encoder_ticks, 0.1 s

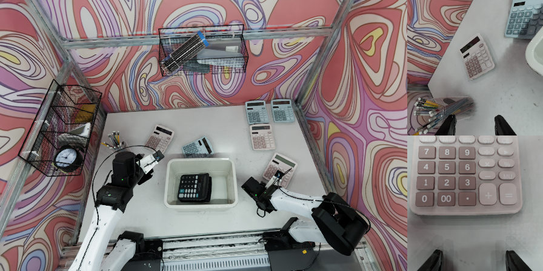R joints 38 74 22 -30 40 74, 204 -278 22, 48 -43 -76, -63 -77 4, 55. L joints -13 50 49 -34 -3 51, 289 245 236, 79 -14 -60, -57 -53 -63, 35. Camera -128 24 997, 56 -2 -83, -6 -100 -2
2480,2891,2302,1706,2499,2888,55,1902,2621,2603,1657,2019,2627,35

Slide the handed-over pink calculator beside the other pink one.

2491,2902,2266,1801,2558,2865,56,1902,2621,2603,1657,2019,2627,36
